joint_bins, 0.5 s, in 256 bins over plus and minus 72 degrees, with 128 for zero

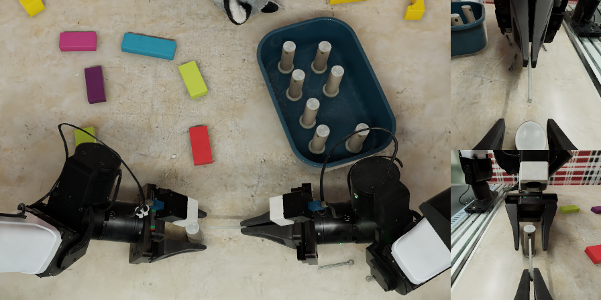R joints 30 106 14 68 -58 -22, 186 -32 65, 0 98 -20, 100 0 1, 3. L joints -29 96 19 30 52 39, 188 45 35, -2 -90 -44, -100 1 2, 43. Camera -2 0 853, 36 0 -93, 0 -100 0

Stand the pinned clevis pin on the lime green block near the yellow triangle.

129 128 128 128 129 128 0 128 127 128 127 128 128 123
